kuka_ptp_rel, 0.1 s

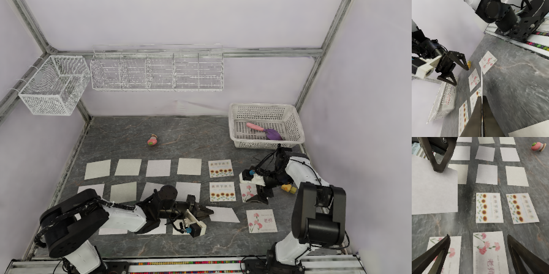R joints -10 93 59 -64 -43 -105, 262 -233 97, 2 69 -72, 100 1 4, 91. L joints -53 98 32 45 32 67, 171 -82 98, 3 -95 -30, -59 23 -77, 2. Camera -109 -56 883, 63 -2 -78, -2 -100 1

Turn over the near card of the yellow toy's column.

R: PTP_REL {A1 2.53, A2 1.57, A3 1.97, A4 1.96, A5 0.29, A6 3.66}
R: GRIP(91.8)
L: PTP_REL {A1 -0.27, A2 -0.57, A3 1.32, A4 -2.76, A5 -0.24, A6 -11.39}
L: GRIP(0.0)
